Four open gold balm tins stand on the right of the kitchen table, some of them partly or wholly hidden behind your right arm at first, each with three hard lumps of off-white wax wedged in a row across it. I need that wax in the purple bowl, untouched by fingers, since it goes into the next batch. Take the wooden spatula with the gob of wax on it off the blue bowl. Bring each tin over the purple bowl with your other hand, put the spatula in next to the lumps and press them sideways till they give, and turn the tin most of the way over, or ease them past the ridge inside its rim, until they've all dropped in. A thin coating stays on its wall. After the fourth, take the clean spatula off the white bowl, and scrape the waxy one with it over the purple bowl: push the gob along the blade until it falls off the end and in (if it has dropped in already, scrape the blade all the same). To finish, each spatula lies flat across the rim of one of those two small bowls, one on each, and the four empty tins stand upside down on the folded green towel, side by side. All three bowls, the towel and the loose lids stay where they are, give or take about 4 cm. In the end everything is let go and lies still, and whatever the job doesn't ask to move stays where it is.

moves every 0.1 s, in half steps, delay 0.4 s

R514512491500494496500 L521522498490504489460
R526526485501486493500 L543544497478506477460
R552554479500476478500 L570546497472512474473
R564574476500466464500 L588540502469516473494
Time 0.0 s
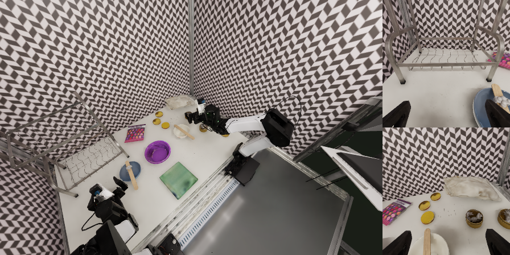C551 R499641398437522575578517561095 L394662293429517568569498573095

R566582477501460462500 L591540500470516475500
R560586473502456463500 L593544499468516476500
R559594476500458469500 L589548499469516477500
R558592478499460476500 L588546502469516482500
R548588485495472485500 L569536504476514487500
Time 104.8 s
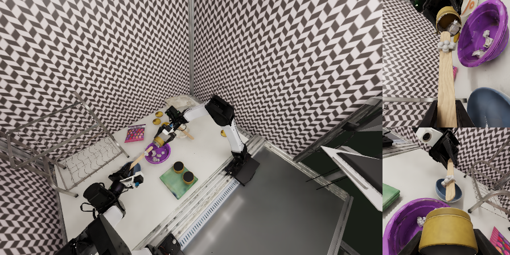C551 R451660353435527429426457551062 L421658317516520597530592476019

hold
hold
L488506470499506498490
L476510441499510498490
R506506499494510474490 L461512434499506498490
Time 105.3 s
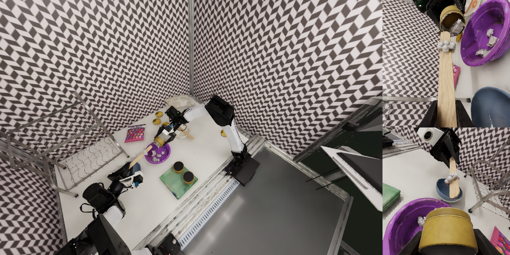C551 R451660353435527429426457551062 L420656317516518597529593478019

R512512501490520447490 L466510443498502501490
R510512502489532427490 L489504472
R503502505496538418490 L503502488498506501490
R497494504501542420490 L511502499500508500490
R498496505505544420490 L509500500
R505506506507550419490 L507500501
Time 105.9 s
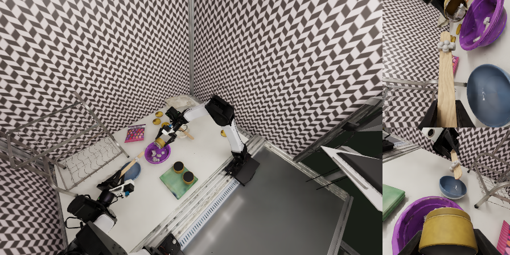C551 R452662353436530429423467555062 L412657308513518598530593479019

R509510509510552420490 L505500502
R510510511515556421490 L504502500
R508506512519558424490 L504502500
R509508514524562426490
R510516515527564427490
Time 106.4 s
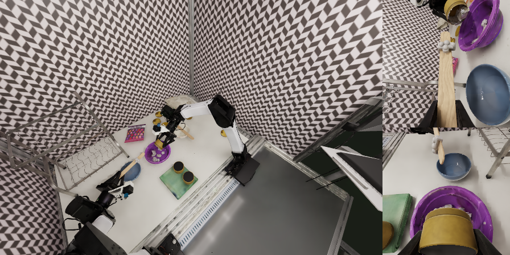C551 R452663351445559442433509574062 L412657306516517597530593479019

R512530516532566429490
R515538517535568430490
R511536514541566438490
R504528513545564447490
R496522511542550462490
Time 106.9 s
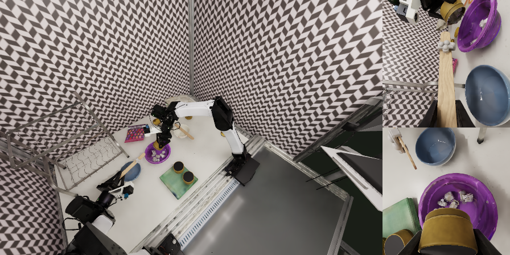C551 R451661349459584463467524591062 L412658306517518597530593478019

R492518511536538474490
R506506513524522486490
R516494514517512494490
R531486514512506497490
R537472513511502499490
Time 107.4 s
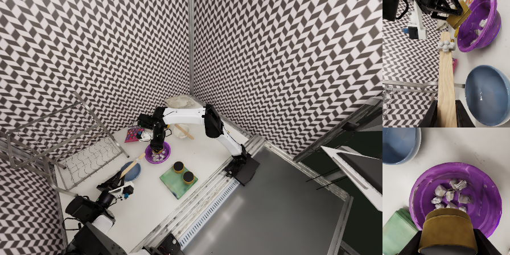C551 R449665345480597490504512599062 L412658306517518597530593478019

R522462514512500505490
R505462515513500509490
R497474517512500507490
R494484516512500505490
R494488516512500505490
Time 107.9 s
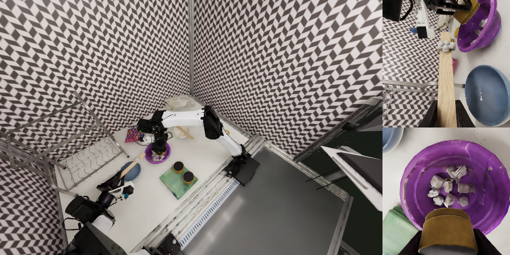C551 R454667344488599494511508599062 L412658306517518597530593478019

R494486516512500505490
R495486513509500505490
R494486510507500505490
R495488504
R495492503
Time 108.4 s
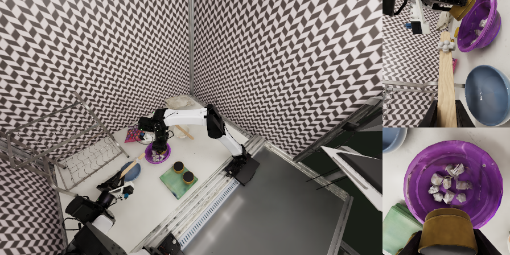C551 R455665345486599496512506599062 L412658306517518597530593478019

R497496499
hold
hold
hold
hold
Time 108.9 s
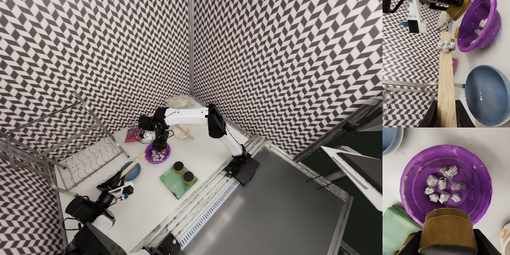C551 R455663347485599500512502599062 L412658306517518597530593478019

hold
R529492486496498491490
R557482475493498486490
R583474442492498479490
R603468414490498474490
R598478386490498471490
R590494374490498469490
R579512370492500466490
R576522372493502463490
R566528375496502464490
